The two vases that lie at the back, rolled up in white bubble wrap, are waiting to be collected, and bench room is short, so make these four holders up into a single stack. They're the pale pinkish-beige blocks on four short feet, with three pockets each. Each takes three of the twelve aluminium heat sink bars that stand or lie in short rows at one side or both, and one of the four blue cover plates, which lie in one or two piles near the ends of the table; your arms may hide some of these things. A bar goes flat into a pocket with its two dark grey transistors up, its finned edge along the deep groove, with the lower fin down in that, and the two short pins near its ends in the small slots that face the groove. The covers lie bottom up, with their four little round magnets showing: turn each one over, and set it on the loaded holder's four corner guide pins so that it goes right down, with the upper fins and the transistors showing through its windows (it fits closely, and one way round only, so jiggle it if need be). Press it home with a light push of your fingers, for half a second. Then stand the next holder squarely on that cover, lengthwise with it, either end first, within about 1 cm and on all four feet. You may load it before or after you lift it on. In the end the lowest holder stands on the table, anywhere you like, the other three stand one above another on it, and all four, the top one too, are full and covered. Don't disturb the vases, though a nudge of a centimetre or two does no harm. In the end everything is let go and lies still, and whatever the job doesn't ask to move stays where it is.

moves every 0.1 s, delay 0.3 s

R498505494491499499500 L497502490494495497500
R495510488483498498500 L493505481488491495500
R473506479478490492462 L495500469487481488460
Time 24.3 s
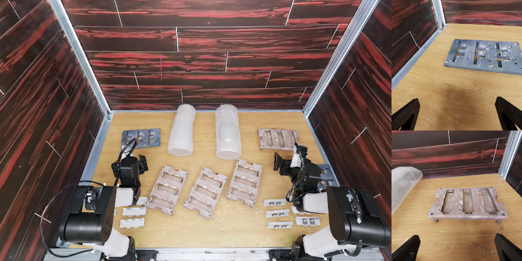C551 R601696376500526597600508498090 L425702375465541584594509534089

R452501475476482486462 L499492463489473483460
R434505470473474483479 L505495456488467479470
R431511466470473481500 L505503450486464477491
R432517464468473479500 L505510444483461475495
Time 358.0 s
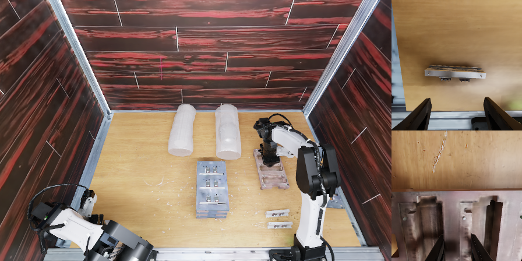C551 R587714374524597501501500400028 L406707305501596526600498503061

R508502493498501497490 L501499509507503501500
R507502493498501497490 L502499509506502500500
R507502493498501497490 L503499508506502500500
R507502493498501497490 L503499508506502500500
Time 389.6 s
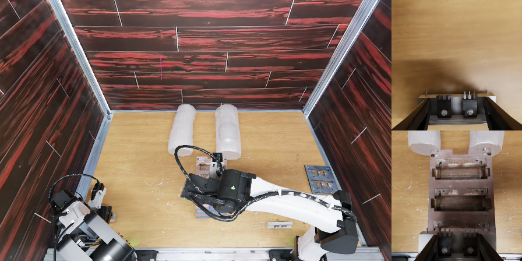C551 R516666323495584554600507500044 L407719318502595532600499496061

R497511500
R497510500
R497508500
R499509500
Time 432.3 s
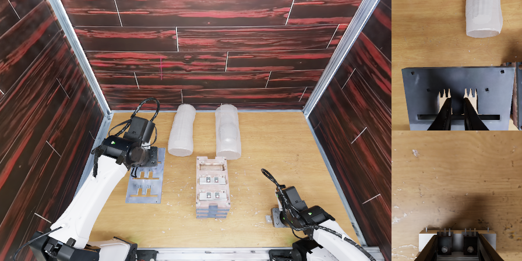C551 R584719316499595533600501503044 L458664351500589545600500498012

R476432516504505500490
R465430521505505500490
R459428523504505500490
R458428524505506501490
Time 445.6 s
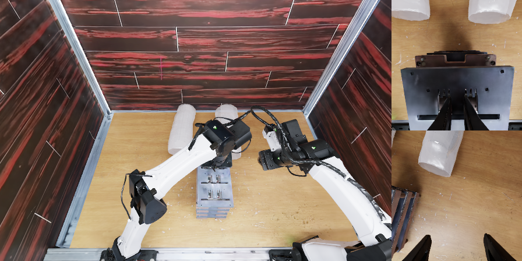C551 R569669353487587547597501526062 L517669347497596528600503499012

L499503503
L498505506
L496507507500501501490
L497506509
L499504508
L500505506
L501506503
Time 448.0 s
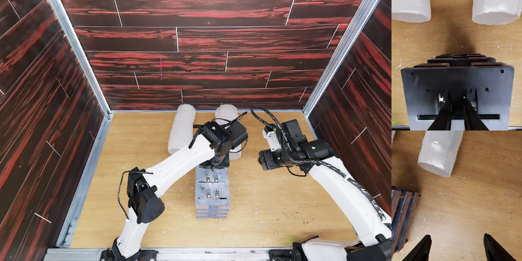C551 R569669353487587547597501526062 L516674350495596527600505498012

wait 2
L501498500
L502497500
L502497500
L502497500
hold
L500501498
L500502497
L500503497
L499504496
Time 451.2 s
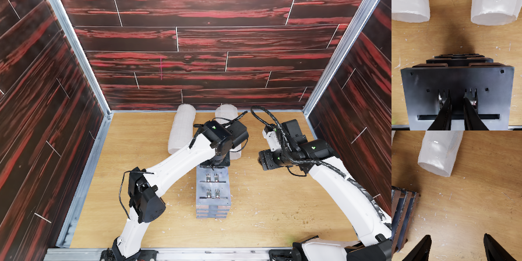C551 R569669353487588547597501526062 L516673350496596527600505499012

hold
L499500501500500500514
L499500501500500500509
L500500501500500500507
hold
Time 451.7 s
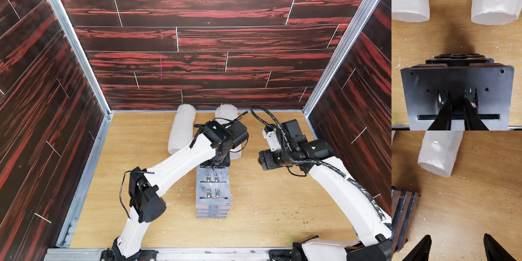C551 R569669353487588547597501526062 L516674350496596527600505499013

hold
hold
hold
hold
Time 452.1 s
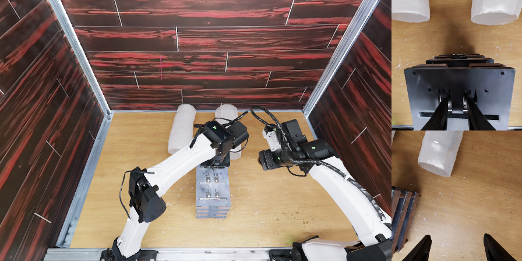C551 R569669353487588547597501526062 L516674350496596527600505498021

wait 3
L500501498
L500502495
L500502496
L499502497
L499500498
L499499498
L499500497501499500479
L499499498501499500479
L499498498501500500488
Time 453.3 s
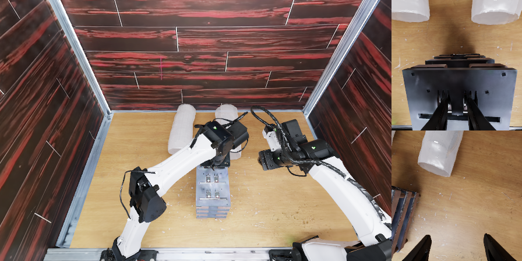C551 R569669353487588547597501526062 L516675350495596526600505498021

L498498497500499499488
L498498497500499499488
L499498498
L500498499
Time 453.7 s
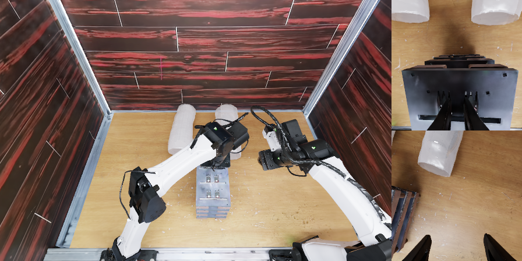C551 R569669353487588547597501526062 L517675351495596527600506498013

L500498499
L500498499
L500498499
L500498499
L500498499
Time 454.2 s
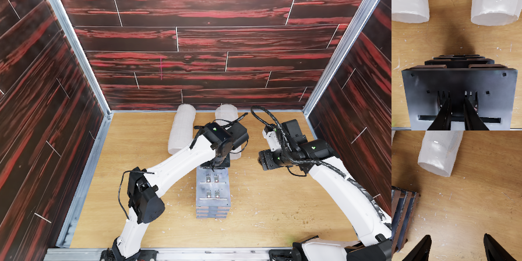C551 R569669353487588547597501526062 L516675351496596528600505499013

L500498499
L500498499
L500498499
L500498499
L500498499
L500498499
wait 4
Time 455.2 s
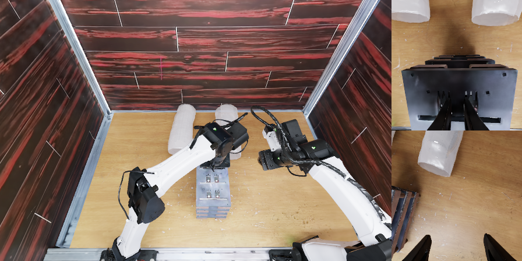C551 R569669353487588547597501526062 L516675350495596528600505499013

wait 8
L500501500499501501490
L500503500
L500502500
L500504500
L500502500
L500501500
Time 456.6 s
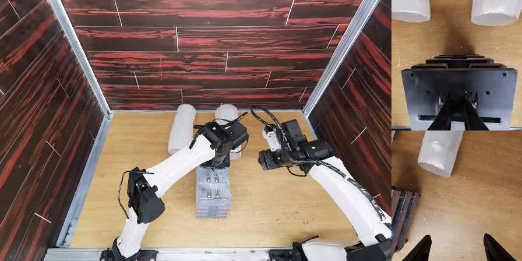C551 R569669353487588547597501526062 L516674350496596528600504500013

L500501501
L500502501500501501490
L500505503
L500507503
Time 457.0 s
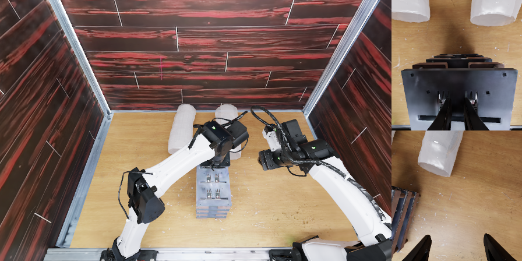C551 R569669353487588547597501526062 L516672350497596527600503500012

L500507503
L499507503
L499507503
L499507503
L499506503
L500504504
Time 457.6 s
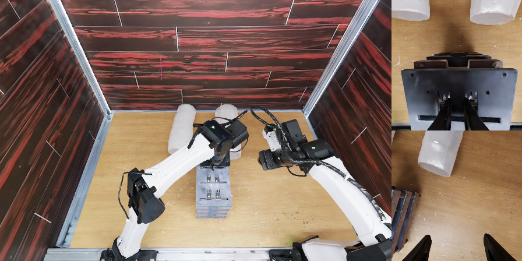C551 R569669353487588547597501526062 L516672349497596527600503500012

L500502504
L500501504
L500501503
L499501502
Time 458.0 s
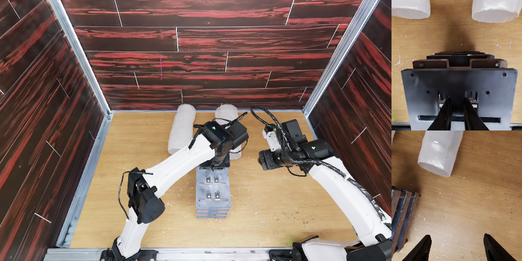C551 R569669353487588547597501526062 L516673349496597526600504500012

hold
hold
hold
hold
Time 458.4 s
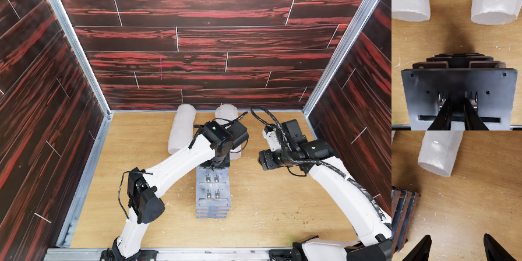C551 R569669353487588547597501526062 L516673350496596527600504499012

L500501502
L501500503
L501500502
L502500502
L502501501
L502501501
L502501501
L502501501
L501502501
L501504501
L500505500
L501504500
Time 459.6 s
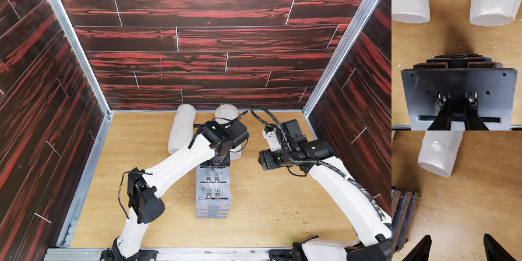C551 R569669353487588547597501526062 L517672350497596528600504499012

hold
hold
hold
hold
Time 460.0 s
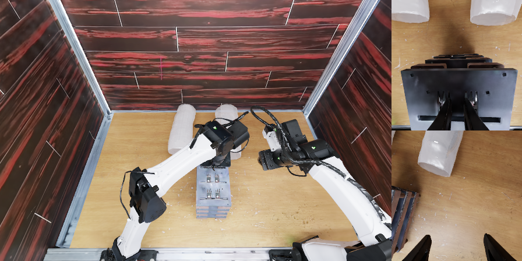C551 R569669353487588547597501526062 L517673350496596527600505499012

L499498500
L499498501
L499498500
L499498500
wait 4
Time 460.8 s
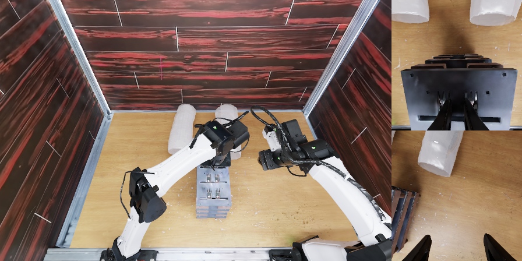C551 R569669353487588547597501526062 L517673350496596527600505498012

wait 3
L498499500
L497499501
L498499500
L498499499
L499499498
L499499498
L499499498
L499499498
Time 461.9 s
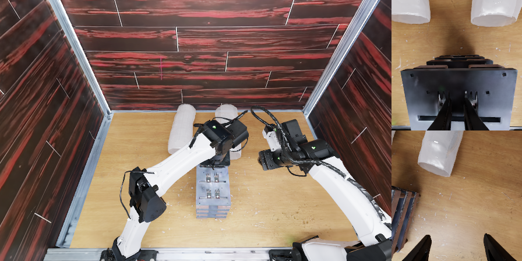C551 R569669353487588547597501526062 L516673351496596527600505499012

L499499498
L500498499
L500498499
L500498499
L500498499
L500498499
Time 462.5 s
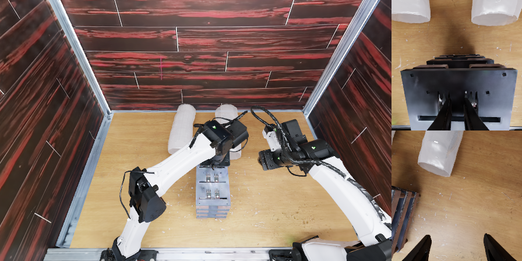C551 R569669353487588547597501526062 L516673351496596527600505499012

L500498500
hold
hold
hold
hold
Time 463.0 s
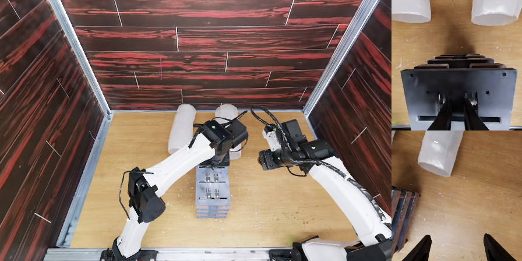C551 R569669353487588547597501526062 L516673351496596527600505499012

L502500500
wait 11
L501502500
L502503500
L502503500
L501504500
L501504500
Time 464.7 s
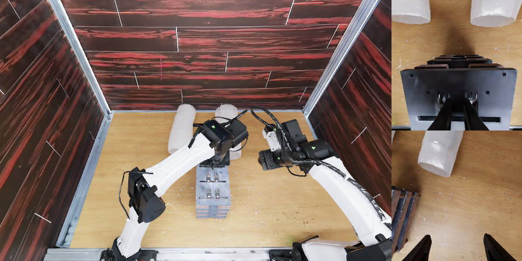C551 R569669353487588547597501526062 L516672351497596528600504499012

L501504500
L500504500
L500504500
L501504500
L500504500
L500504500
L500502500
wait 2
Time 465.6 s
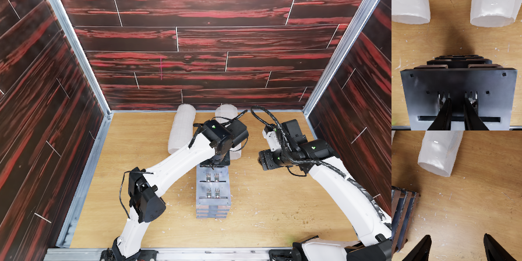C551 R569669353487588547597501526062 L516673351496596528600504499012

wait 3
L500500500499500500490
L500500499497500500490
L500500500497500500490
L500498499496501500490
L500498498
L499497498
L498498499
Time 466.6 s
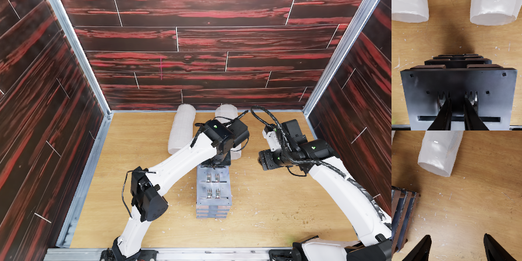C551 R569669353487588547597501526062 L517674351496597526600505499012

L498498500
L499498501
hold
hold
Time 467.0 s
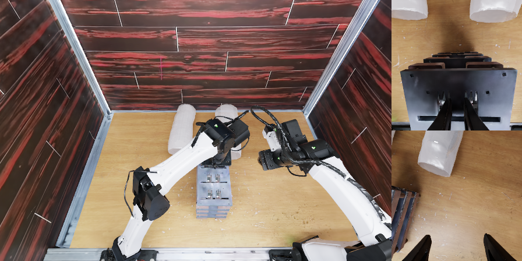C551 R569669353487588547597501526062 L517673350496597524600505498012

hold
hold
hold
L500502500
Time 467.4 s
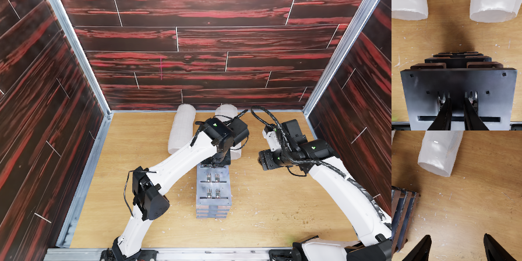C551 R569669353487588547597501526062 L517673350496597523600505498012

L499504501501499499490
L498504501
L498503500
L498499500
L498498500
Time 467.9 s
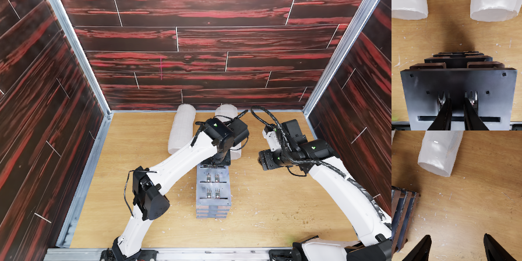C551 R569669353487588547597501526062 L517674350495597523600505497012

L498497500
L498497500
L498497500
L498497500
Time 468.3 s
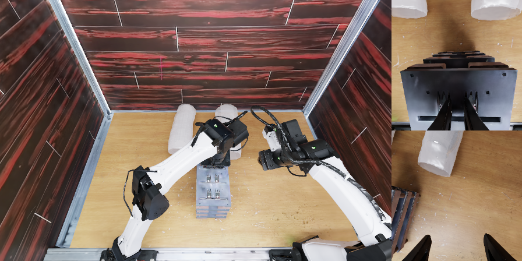C551 R569669353487588547597501526062 L517675350495597522600505498012

L498498500
L498498500
L499498500
L499498500
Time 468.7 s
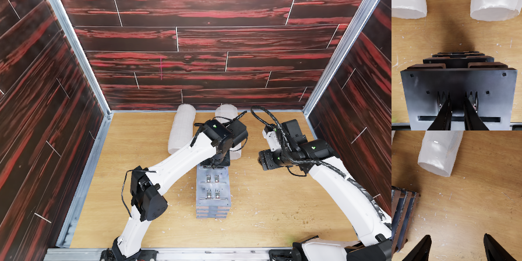C551 R569669353487588547597501526062 L517675350496597523600504498012

L499498500
L499498500
L499498501
L500498501
L500498501
L500498501
L500498501
L500498501
L500498501
L500498501
L500498501
L501499500
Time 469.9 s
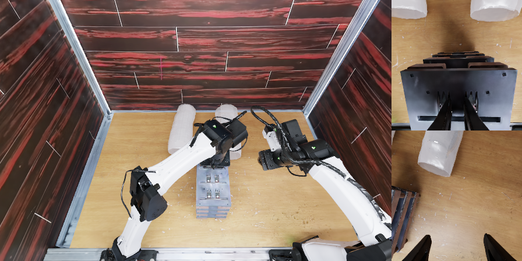C551 R569669353487588547597501526062 L517675350496597523600504498012

L502499499
L502499499
L502499499
hold
hold
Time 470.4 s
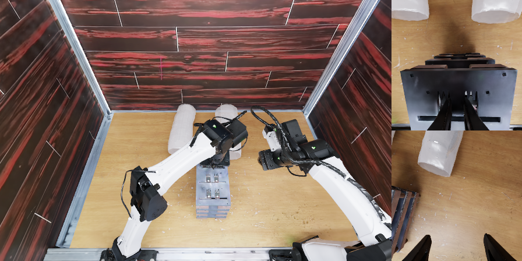C551 R569669353487588547597501526062 L516674351496597525600505498012

L501501498
L501501498
L501501498
L500500498
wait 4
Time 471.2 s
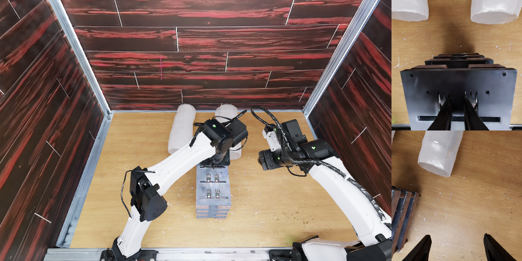C551 R569669353487588547597501526062 L516674351496597525600504498012

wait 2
L500500500500500500514
L500500500500500500508
L500500500500500500507
hold
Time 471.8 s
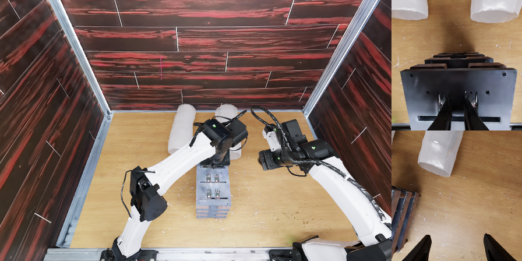C551 R569669353487588547597501526062 L516674350497597524600504498013

hold
hold
hold
hold
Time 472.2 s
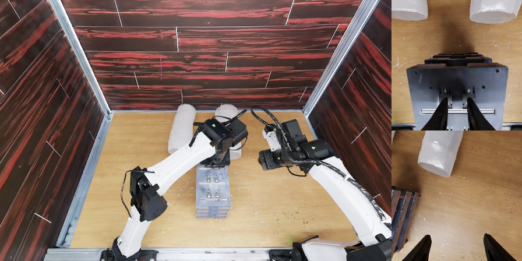C551 R569669353487588547597501526062 L517673350497597524600504498021

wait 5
L500497497
L500491494
L500491486
L501492481
L501498478
L500502479
L501506489
L502508497
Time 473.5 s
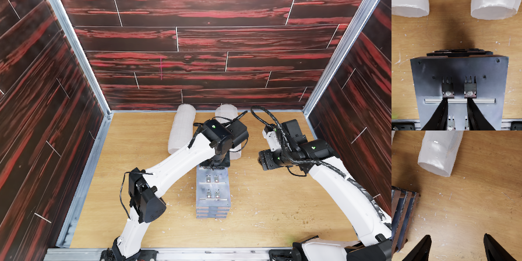C551 R569669353487588547597501526062 L516672347496597523600504498021

L505512503
L506514504
L506512504
L505514504
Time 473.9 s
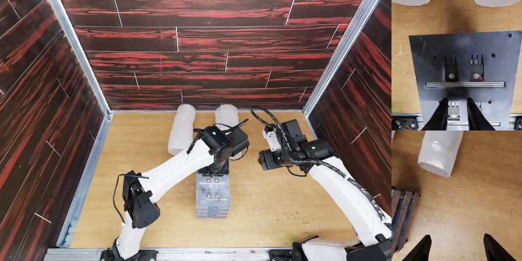C551 R569669353487588547597501526062 L514674341495597522600506498021

L505517504
L505520504
L505523504
L505526504499499503500
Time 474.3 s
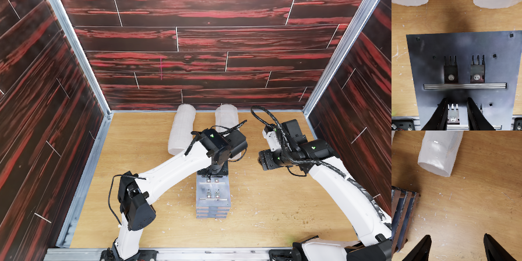C551 R569669353487588547597501526062 L514674341497597524600503498021

L505525504498499504500
L505525504498499504500
L505525504498499505500
L505525504498499505500
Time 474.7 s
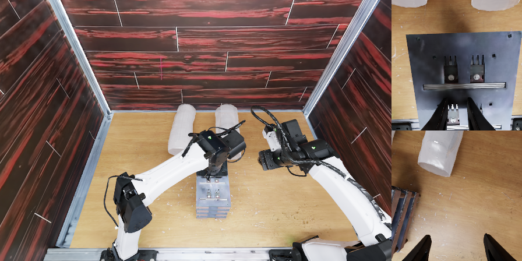C551 R569669353487588547597501526062 L514674341500597525600501498021

L505525504498499505500
L505525504498499505500
L505525504498499505500
L505525504498499505500
L505525504498499505500
L505525504498499505500
L505525504498499505500
L505525504498499505500
L505525504498499505500
L505525504498499505500
L505525504498499505500
L502513502497499506500
L500501500496499507500
L500499500497499506500
L500497500498499505500
L498497499498499504500
L500496500499499503500
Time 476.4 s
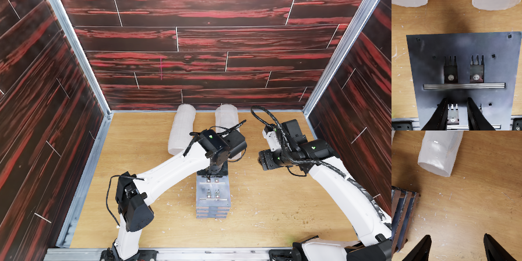C551 R569669353487588547597501526062 L515674342499597525600502498021

L502497501
L502499501
L493499493499499502500
L483498485
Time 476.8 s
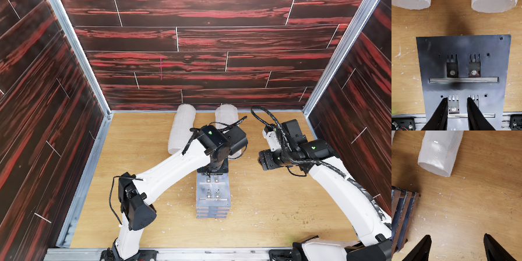C551 R569669353487588547597501526062 L514669341499597525600502499021

L473495476
L470485473
L472481475504503496500
L475483477505507496500
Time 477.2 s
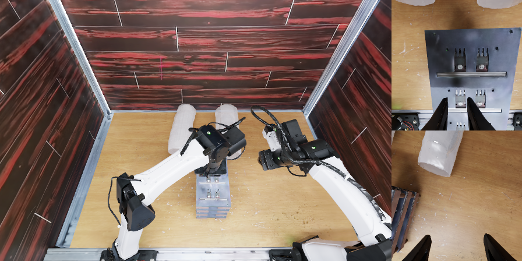C551 R569669353487588547597501526062 L511669339496597522600505499021

L483489513509513497500
L492492548513518497500
L482501570517521497500
L468508575519522497500
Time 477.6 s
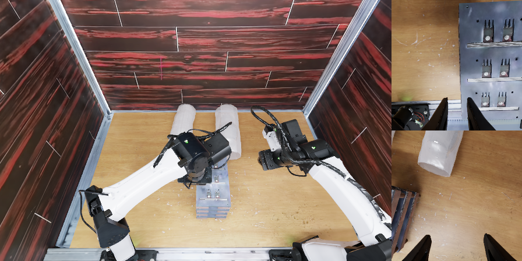C551 R569669353487588547597501526062 L499662329500597525600501496021

L448511554518522497500
L439506539519521495500
L441505525516515496500
L448506520512509497500
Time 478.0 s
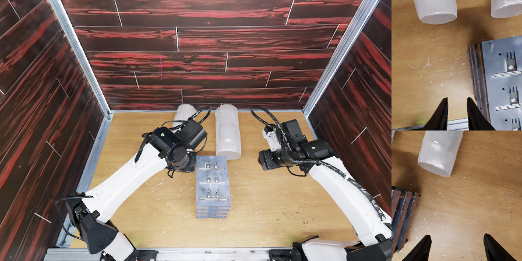C551 R569669353487588547597501526062 L487665346505594534599501484021

L476503518508507498500
L496502516505507498500
L509499513505507498500
L509499512504506498500
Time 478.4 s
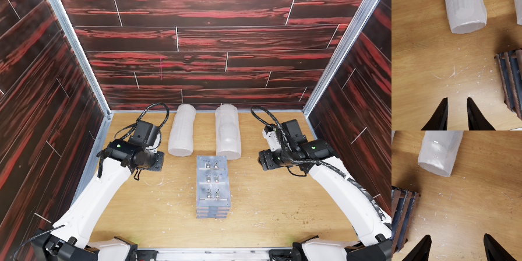C551 R569669353487588547597501526062 L462668351508589544598501480021

L508500510503504498500
L507498510503503498500
L505499508502502499500
L503500506
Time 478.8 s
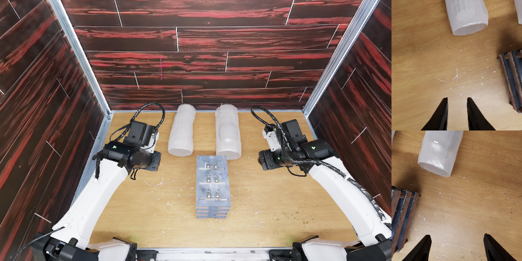C551 R569669353487588547597501526062 L462669352511588545597501475021

L502501504
L501501503
hold
hold
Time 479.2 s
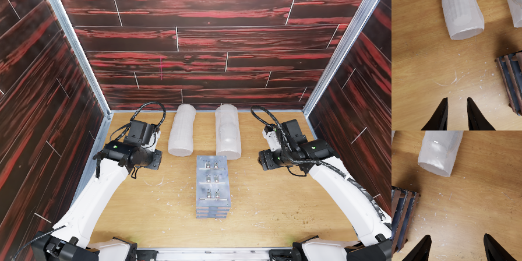C551 R569669353487588547597501526062 L463669354513587547596500473021

hold
hold
hold
hold
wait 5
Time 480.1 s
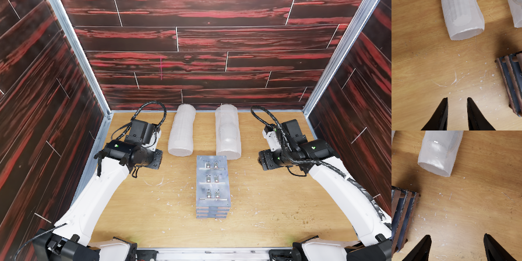C551 R569669353487588547597501526062 L463669354513587547596500473021

hold
hold
hold
hold
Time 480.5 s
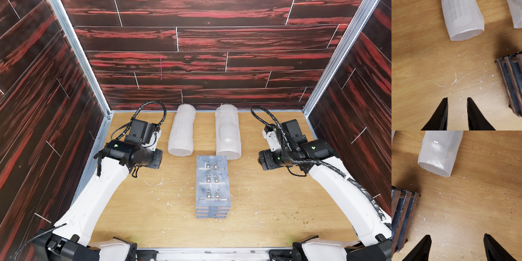C551 R569669353487588547597501526062 L463669354513587547596500473021

done
